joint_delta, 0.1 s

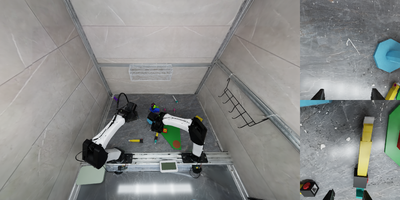R joints 54 109 81 -58 -6 69, 203 8 84, -4 13 -99, -25 -96 -11, 37. L joints -23 74 64 -55 -7 -38, 289 204 185, 43 -6 -90, 25 -95 18, 56. Camera -122 65 910, 65 -1 -76, -1 -100 0

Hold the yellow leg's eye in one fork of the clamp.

R500519508462543508500 L500500500500500500501
